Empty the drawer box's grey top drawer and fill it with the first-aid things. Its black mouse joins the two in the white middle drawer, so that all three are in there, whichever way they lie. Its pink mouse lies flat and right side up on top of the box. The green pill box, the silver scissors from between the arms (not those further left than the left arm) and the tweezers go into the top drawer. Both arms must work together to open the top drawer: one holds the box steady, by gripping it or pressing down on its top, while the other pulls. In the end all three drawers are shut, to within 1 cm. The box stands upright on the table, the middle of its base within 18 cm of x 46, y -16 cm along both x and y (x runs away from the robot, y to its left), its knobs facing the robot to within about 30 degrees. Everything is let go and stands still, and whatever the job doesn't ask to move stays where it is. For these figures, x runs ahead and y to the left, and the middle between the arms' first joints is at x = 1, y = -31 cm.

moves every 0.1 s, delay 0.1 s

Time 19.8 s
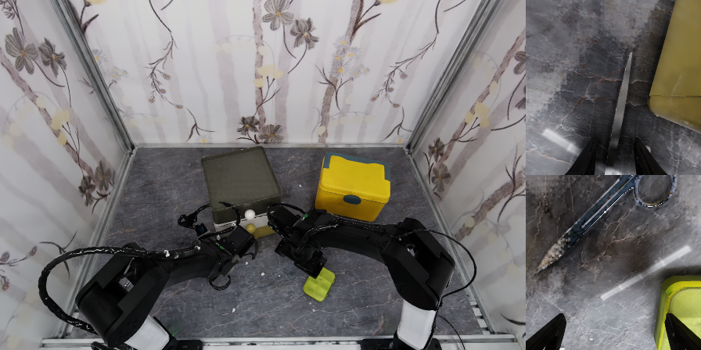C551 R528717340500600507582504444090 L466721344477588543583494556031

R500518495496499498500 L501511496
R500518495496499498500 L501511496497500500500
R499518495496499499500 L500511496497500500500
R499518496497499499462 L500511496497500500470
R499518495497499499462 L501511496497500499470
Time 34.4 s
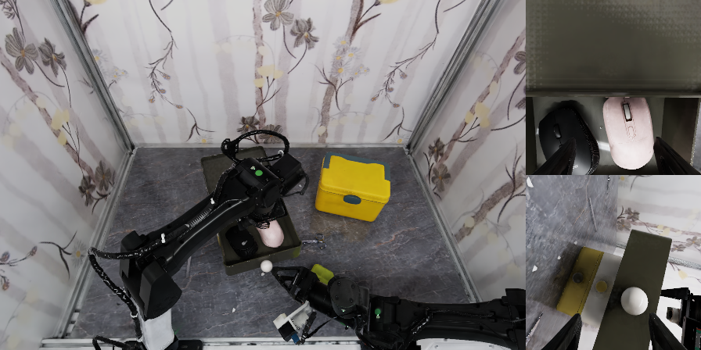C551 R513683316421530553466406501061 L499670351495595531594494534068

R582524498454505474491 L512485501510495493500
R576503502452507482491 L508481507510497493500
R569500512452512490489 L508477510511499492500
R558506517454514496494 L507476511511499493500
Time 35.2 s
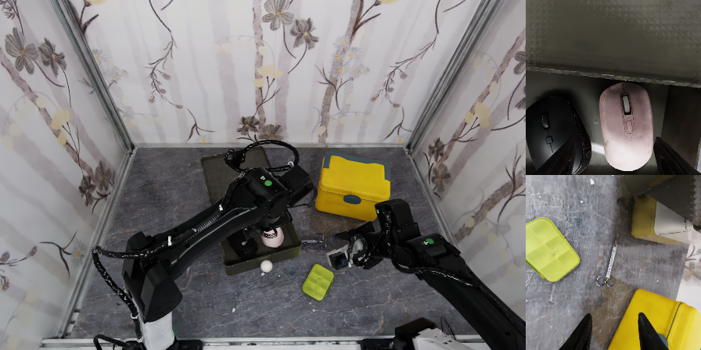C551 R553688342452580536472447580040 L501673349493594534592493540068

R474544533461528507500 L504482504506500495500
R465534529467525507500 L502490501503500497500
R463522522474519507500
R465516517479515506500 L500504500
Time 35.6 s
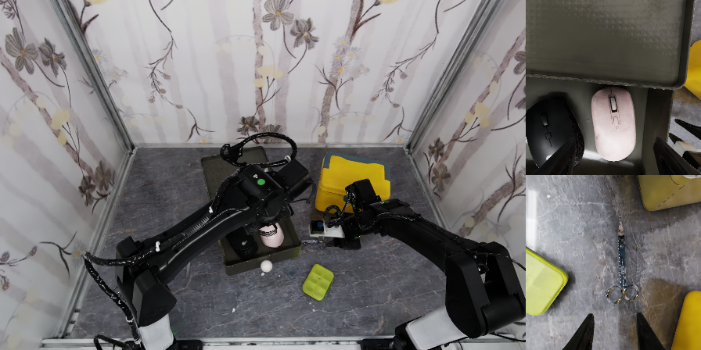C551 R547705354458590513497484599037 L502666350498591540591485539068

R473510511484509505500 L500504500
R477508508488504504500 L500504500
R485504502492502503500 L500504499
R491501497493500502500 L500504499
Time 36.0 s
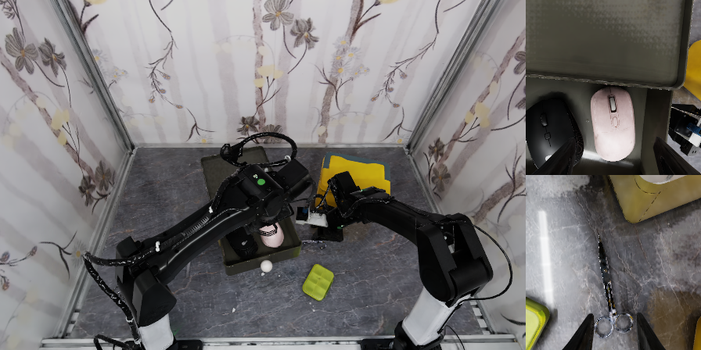C551 R539709361457590507507496600037 L502666351498591541591485539068

R494499493495499502500 L500504499
R495499493495499502500 L500504499
R495500493495499502500 L500504499
R496500492495499502500 L500504499
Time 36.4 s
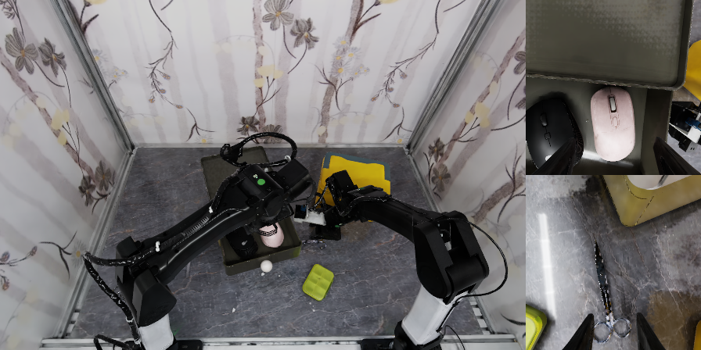C551 R539709362456590506508497600037 L502666351498591541591484539068

R496500494496498501500 L500504499
R498500494497499501500 L500503500
R499500496
R500501497
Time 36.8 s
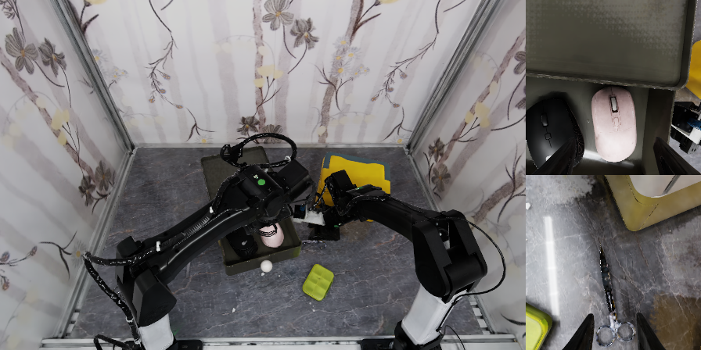C551 R537709361455589503508500600037 L502667350498592540591485539068

R501501498
hold
hold
R500507504502500500500 L506505500500500499500
R499514507503499501500 L513508499502499497500
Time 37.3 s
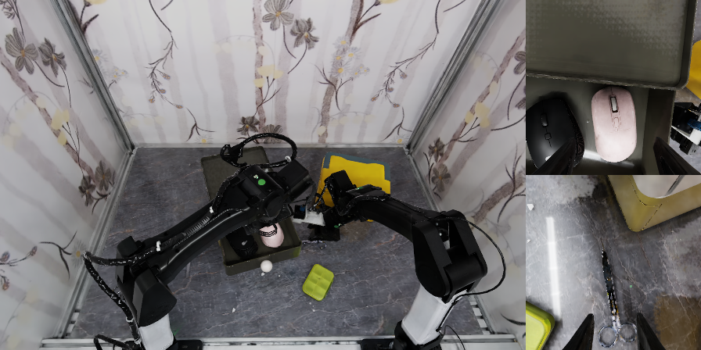C551 R537709360454589503507501600037 L502667350498592540591485539068

R500523506 L515516500502500496500
R502531504502500500500 L515523501502500497500
R503529501501500499500 L510525503
R503524501501500499500 L508523503502500498500
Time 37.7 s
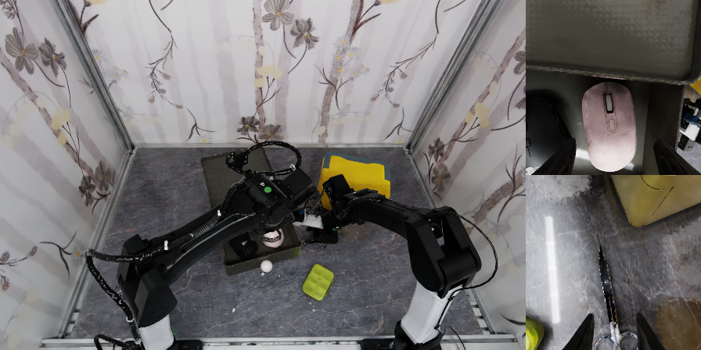C551 R537715360454589502507502600037 L505674350498592540591485539068

R502517503 L504519501501500499500
R503515502 L502515499500500501500
R504516499501500499500 L501507499
R505517496499500499500 L501503499
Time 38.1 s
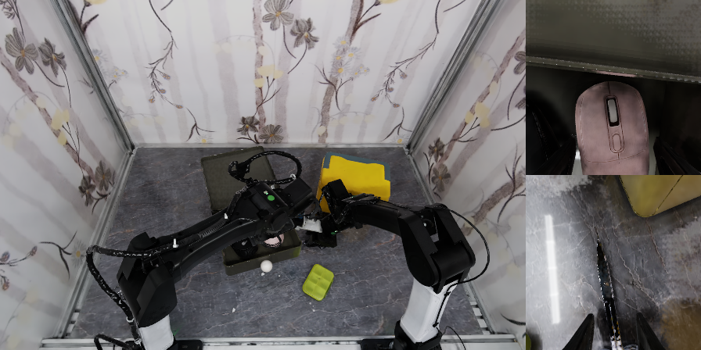C551 R537720360454589502508502600037 L505681350497592539591486539068

R505513497
R505510498
R505510497
R505510497
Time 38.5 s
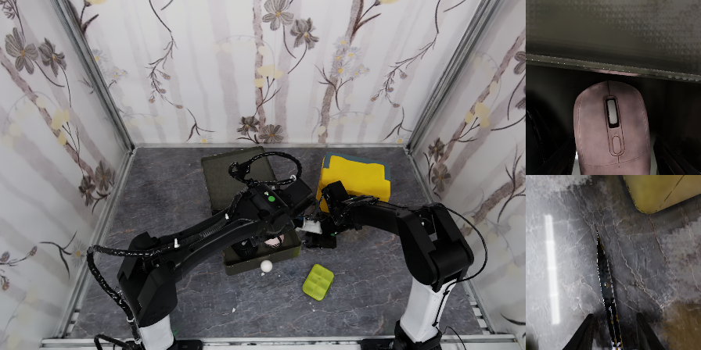C551 R537721360454589502507502600037 L505682350498592539591486539068

R505510497
R506510497
R506510497499500498464 L499499501501500500477
R505510496499500497464 L499499501501500500477
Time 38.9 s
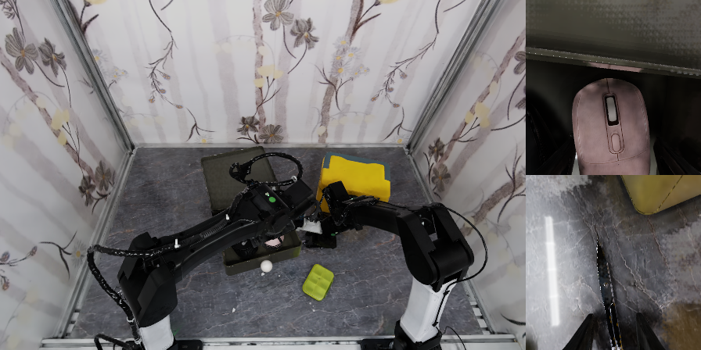C551 R537721360453588502507502600026 L505682349498592539591486539064

R506509496499500497486 L500498501501500500487
R507508496500500496490 L500498501501500500487
R507508496500500496490 L499498501501500500487
R507508496500500496490 L499498501
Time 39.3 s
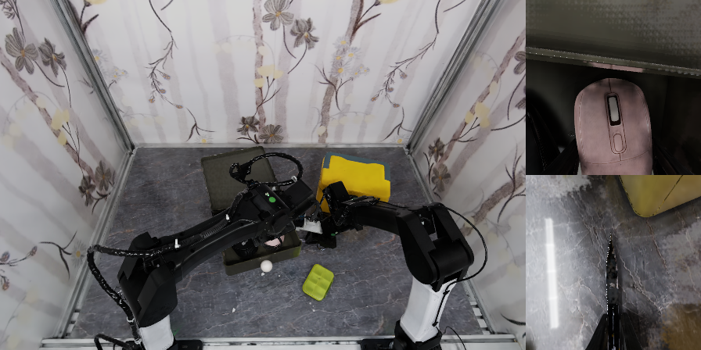C551 R537721360452588502507502600012 L505682349498592539591486539059

R507508496499500496490 L495495496499500502490
R507508496499500496490 L490491491497500504490
R508500492497500495490 L485478488496500505490
R510492488495500494490 L483465486496500506490
R508482493497500495490 L486451490498500503490
R505472499500500496490 L489447493499500501490
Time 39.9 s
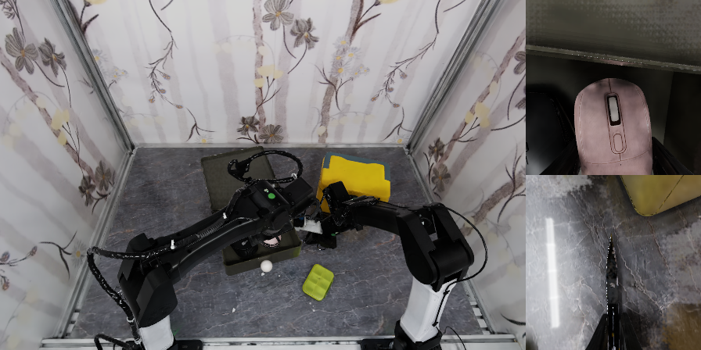C551 R537721359453588501507503600012 L503676347494593537591490540059

R503473503503500497490 L494456497501500499490
R500475507505500499490 L498468501501500498490
R500479508505500500490 L498486501
R499483507505500500490 L498495501
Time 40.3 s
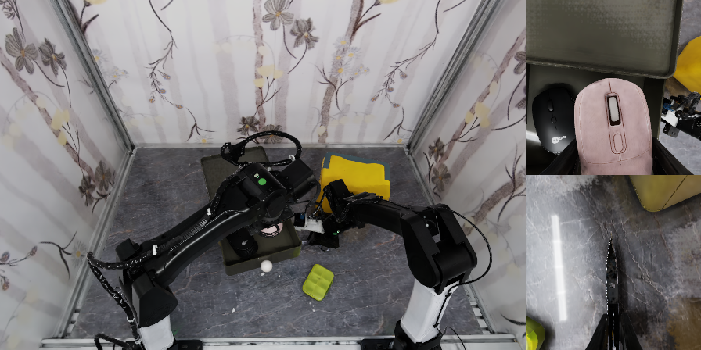C551 R538719358455589498508506599011 L503662348499591540591484539059

R499483508505500500490 L498499499
R499483509506500500490 L498499499
R498484508505500500490 L499498500
R499489506504499500490 L499498501
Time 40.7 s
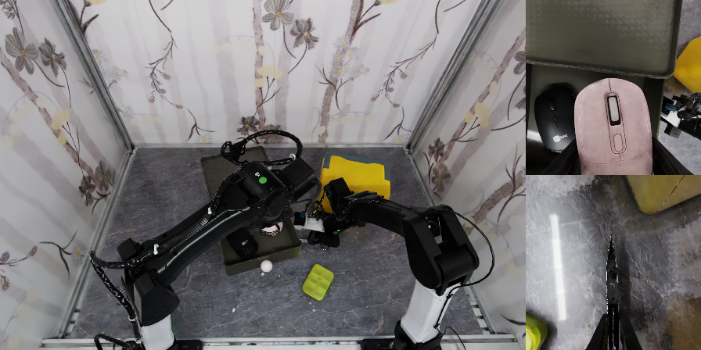C551 R538716359455589500508504600011 L503662347498592540591485540059

R499495502 L500497500
L500498500
R500502498
hold
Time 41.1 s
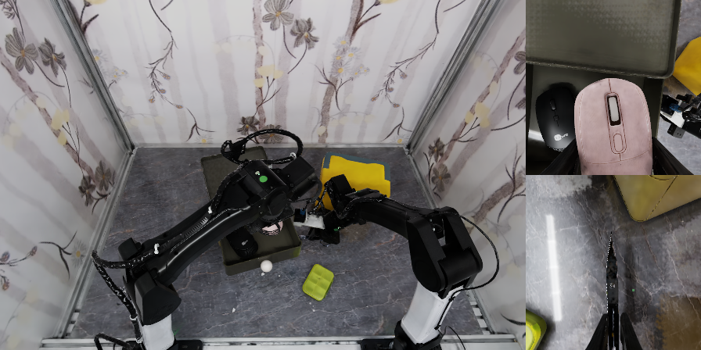C551 R538714360455589502508502600011 L503661347497592539591486540059

hold
hold
L495498504499502501490
L490497509497504503490
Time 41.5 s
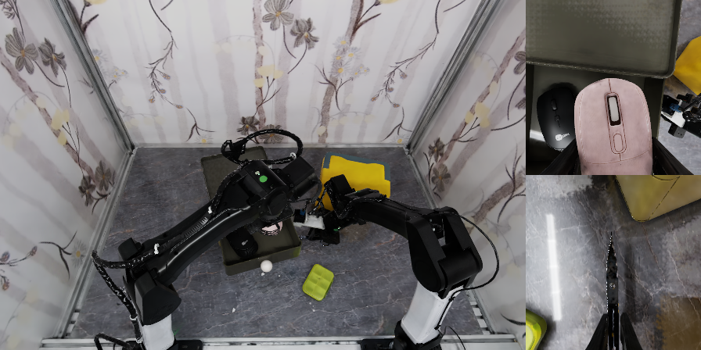C551 R538714360455589502507502600011 L503661347497592539591486539059

L482490527497503502490
L476485543
L471490555500499500490
L469498559501498499490
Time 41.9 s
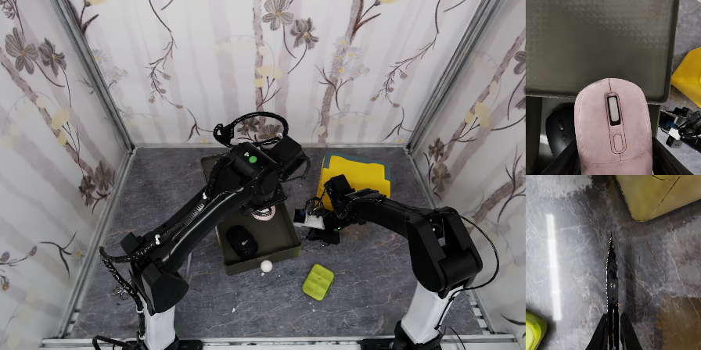C551 R538714360455589502507502600011 L497657358497592539591486540059

L472507550500498500490
L478509545500498499490
L486506538
L491503535503500497490
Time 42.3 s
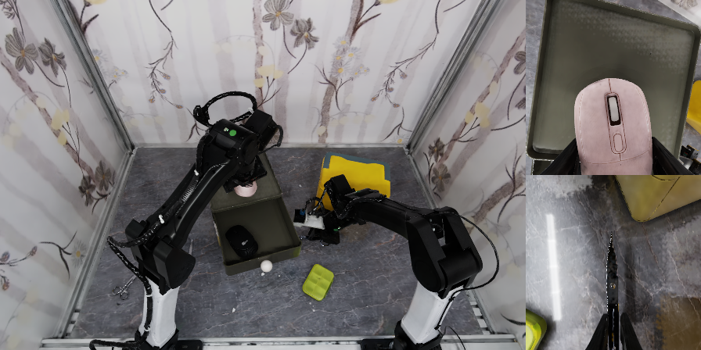C551 R538714360455589502507502600011 L485659374493592538588488545059

L498505532504499496490
L503510530504499496490
L508514526503500497490
L509515522502500497490
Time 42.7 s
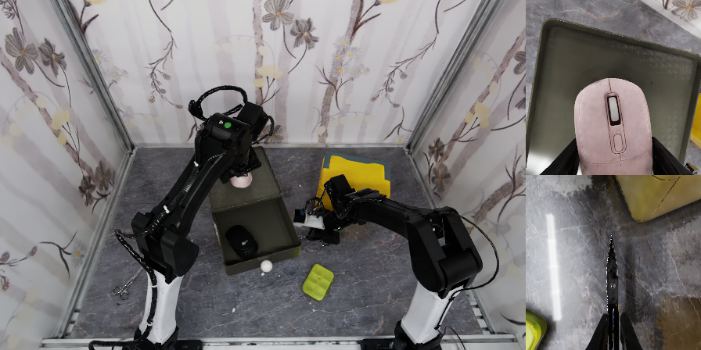C551 R538714360455589502507502600011 L483661383493592538588487547059

L508512517502500497490
L506508514502500497490
L504505510502500498490
L503505508
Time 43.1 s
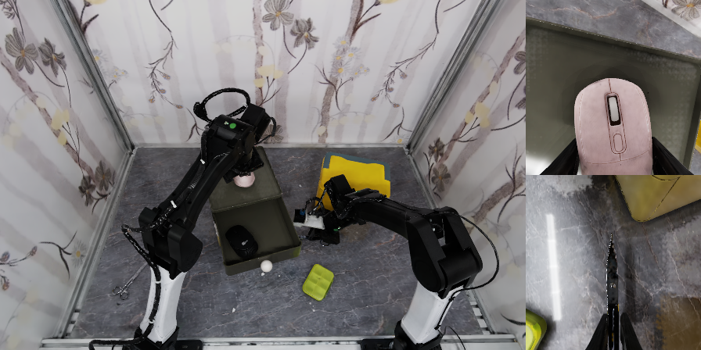C551 R538714360455589502507502600011 L484665386494592538588487546059

L503505507
L502504507
R506495491496500499490 L502504506
R513489482492499497490 L502504506
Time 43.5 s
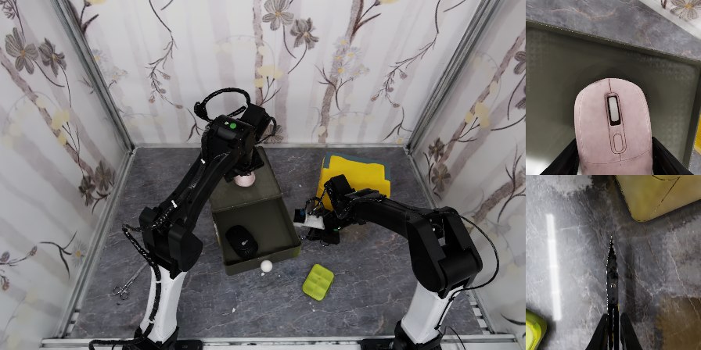C551 R538714360455589502507502600011 L484665386494592539588487546059

R521468477490499496490 L502504506501499499514
R526445476490499496490 L501504505501499499510
R525421484493501497490 L501504503500499499507
R523412486494502497490 L500503501
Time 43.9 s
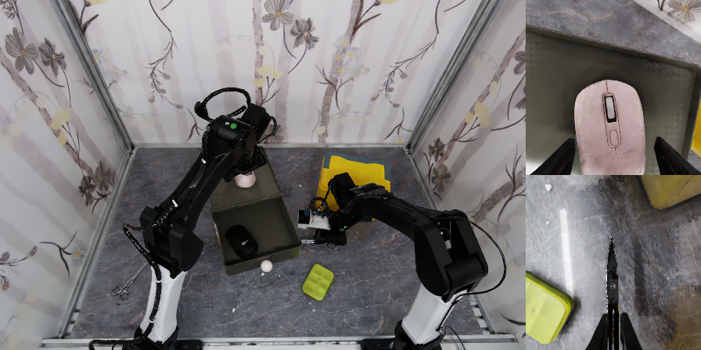C551 R543707355459591493506510599011 L485666388494592540588485546070

R516413485493503495490
R511417483492503493490
R497422489494505492490 L498494494
R484427495497507492490 L495485490499500501500
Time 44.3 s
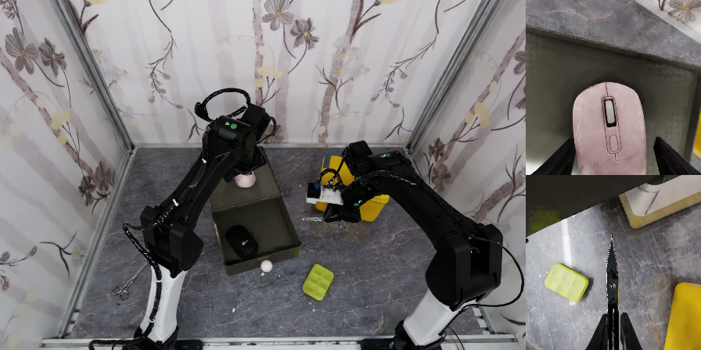C551 R545677358459591498508506599011 L485667388495592540587485546069

R461447497500508494490 L494465486502502499500
R447463499503509496490 L493445483507504498500
R439485494501509496490 L484439468508508498495
R435498494500508496490 L475440452508511500495
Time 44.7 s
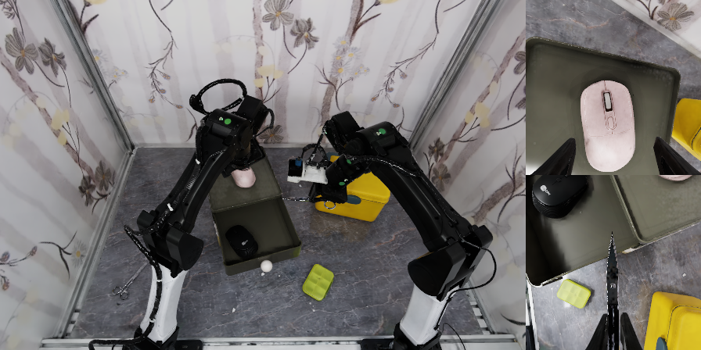C551 R528658358460592505508499600011 L484657387497590544588481544068

R443510494498507495490 L462450438504514503489
R451516495497506494490 L454455435504515504492
R462514498499506495490 L453488450501516507488
R468511501501505497490 L457520464498516509492
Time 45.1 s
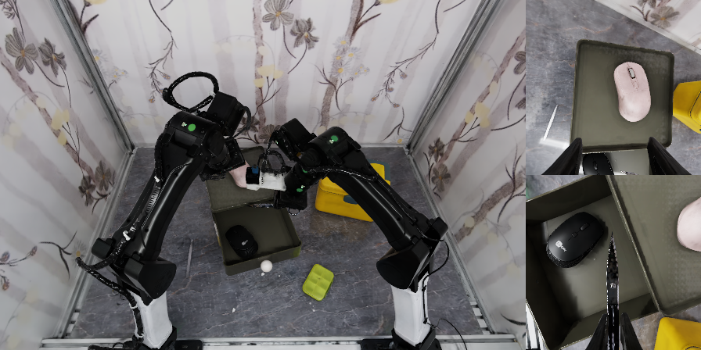C551 R507661353464593503507500600011 L473643370501588548592481534055

R475512504502504499490 L466548480499517509487
R478514508503503501490 L474557492504517506491
R485520510503503501490 L479558495507517504488
R490528511502503501490 L482554498510517503492
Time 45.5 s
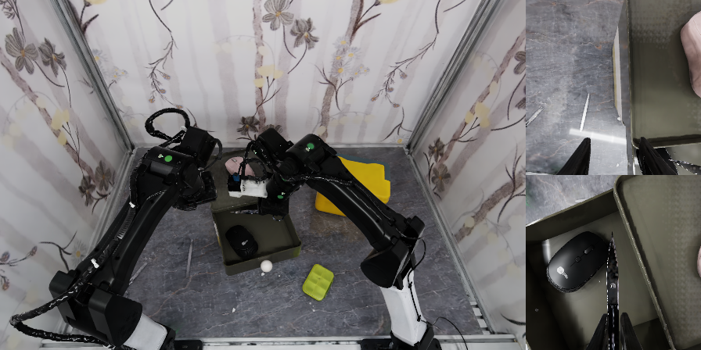C551 R499665352466594503507500600011 L459664358496593537597494524040

R497530508501503500490 L485554499510516502493
R499520506502503501490 L485558499508515502500
R500505505504503503490 L487556498507513502500
R501496504505503503490 L489552498506512502500
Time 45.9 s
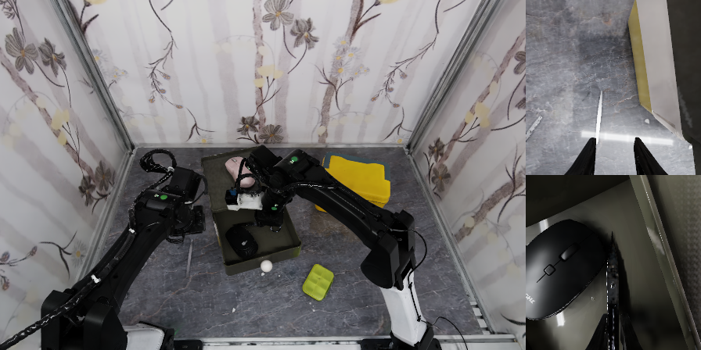C551 R498680352471596498507504600011 L450689351497594535599499513032

R504497502503503501490 L492540499506510501500
R505498501502503500490 L494532499506507500500
R505497501502503500490 L495523497504505500500
R505497501501503499490 L496520493501503500500
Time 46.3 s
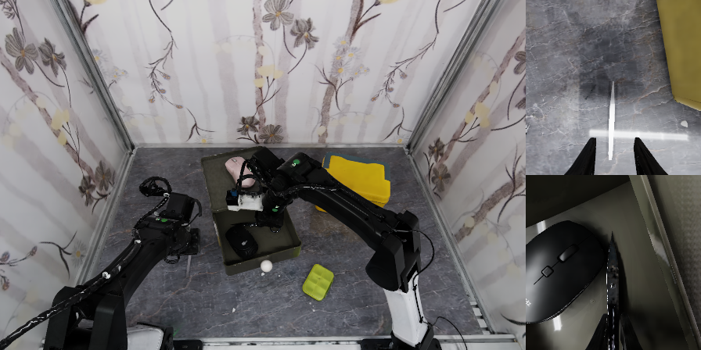C551 R498680352469595500507503600011 L446707346496595532600502507031

R505497501501503499490 L498508497502502500500
R505497501501503499490 L500501501503502499500
R505497501501503499514 L502496504503502499500
R505497501501503499509 L502495503503502499500
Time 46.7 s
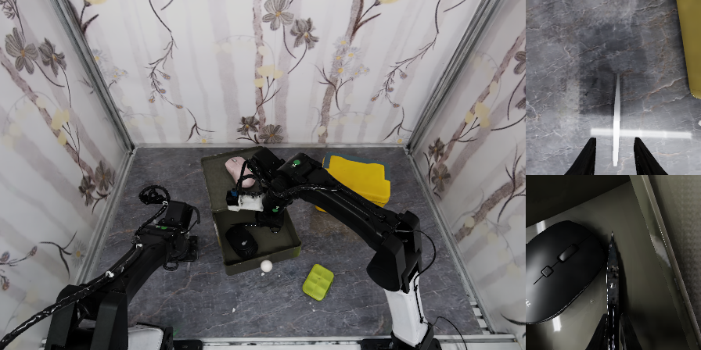C551 R498681352469595500507503600012 L445711344496595531600502506031

R505497501501502499507 L502496502502502500500
R503494501 L502496502
R502494500 L502496502
R501494500 L502496501
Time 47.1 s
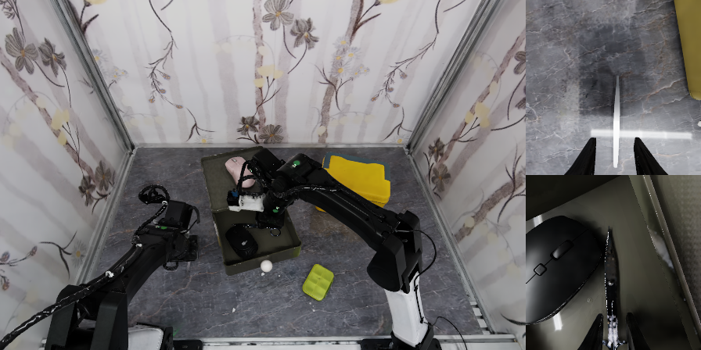C551 R499681352470595501509502600020 L445711345496595531600502506031

R500496500 L502497501
R506492495498500498500 L501498501
R511489490496500496500
R510470491498497498500
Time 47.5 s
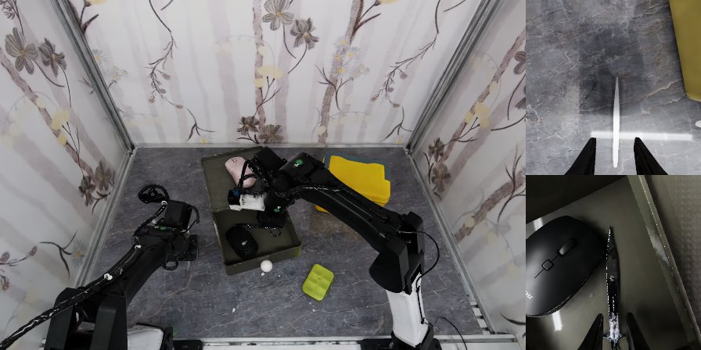C551 R500679351470595501509502600020 L445710345497594533600502505031

R506455493501493500500
R517453493506480502500
R531467490508467500500
R553494480506460495521
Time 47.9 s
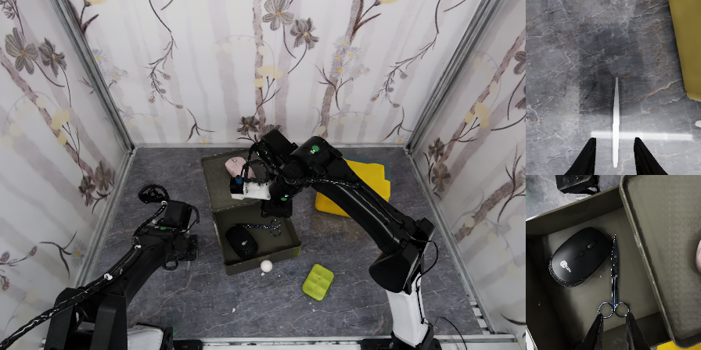C551 R502663350466594505501495600020 L445710345497594533600502505031

R565499476506456496521
R567509471504457498529
R560516472503457500519
R546538477500460500528
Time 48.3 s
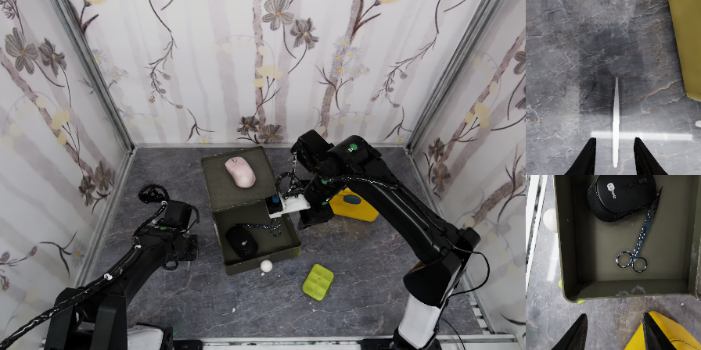C551 R525662343472596498467492594054 L445710345497594533600502505031

R533554485499462501519
R520568489499466504521
R512572492500469506512
R505566492500474508507
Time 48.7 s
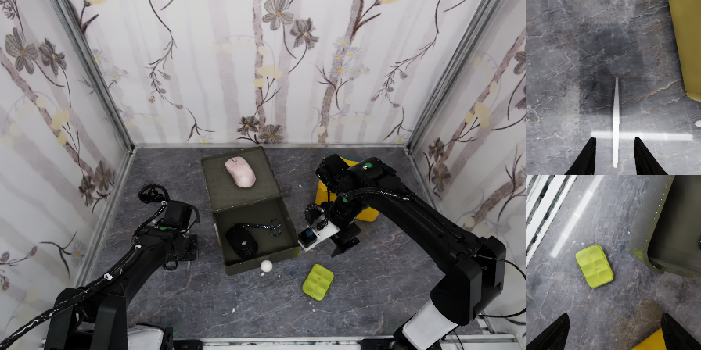C551 R540680336478597485439499580086 L445710345497594533600502505031

R500558494500478508500
R497547495499483508500
R497541494497487506500
R499534492495491504500
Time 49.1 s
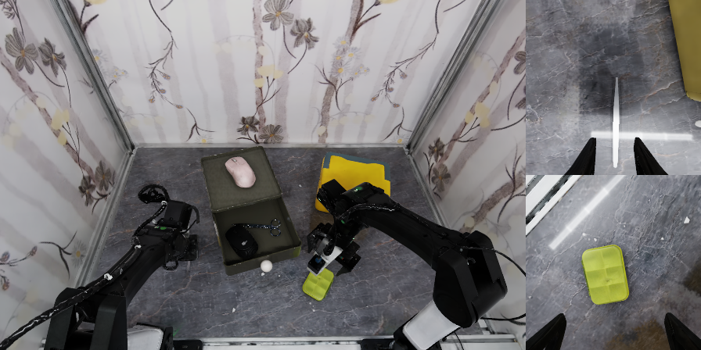C551 R543698332479596479425498567089 L445710345497594533600502505031

R501531488492494501500
R501522490492496501500
R499513493494497501500
R498508495495498501500
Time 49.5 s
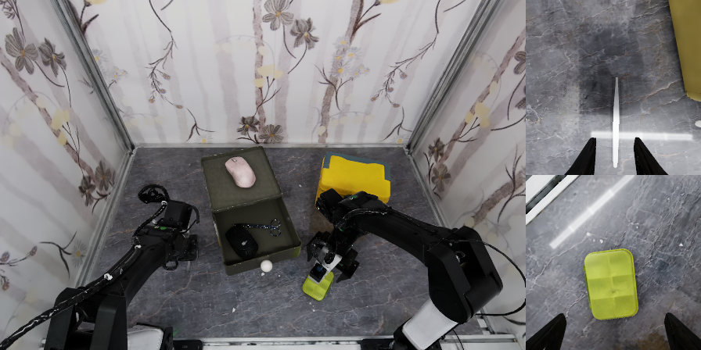C551 R544705330480595476422499563089 L445710345497594533600502505031

R499507495495498501500
R499507494494498501500
R500507494494498501500
R500506494495499500500
